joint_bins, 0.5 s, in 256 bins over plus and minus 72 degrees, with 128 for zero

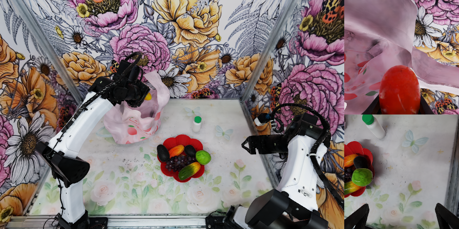R joints -39 79 79 -77 -28 -42, 258 -403 223, 47 24 -85, 17 -97 -18, 94. L joints -30 117 134 -61 -6 -76, 467 58 310, 67 -26 -70, 48 -56 67, 44. Camera -63 -60 797, 64 -1 -76, -1 -100 0

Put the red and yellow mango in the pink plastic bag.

128 128 128 128 128 128 255 132 147 127 117 107 92 105
